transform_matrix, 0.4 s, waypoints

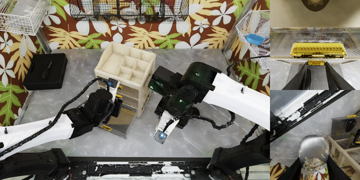R 131 -99 210, 9 11 -99, 50 86 14, 55. L 271 92 140, 80 -35 -49, -41 -91 -1, 48. Camera -149 17 761, 60 0 -80, 0 -100 0
right matrix: -0.862 0.499 0.092 0.131 0.507 0.856 0.105 -0.099 -0.026 0.138 -0.990 0.210; gripper: 0.055
left matrix: 0.447 -0.406 0.797 0.271 -0.210 -0.914 -0.348 0.092 0.870 -0.012 -0.494 0.140; gripper: 0.048

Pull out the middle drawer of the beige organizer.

right gripper: 0.014
left matrix: 0.462 -0.406 0.788 0.254 -0.216 -0.914 -0.344 0.100 0.860 -0.011 -0.510 0.140; gripper: 0.004
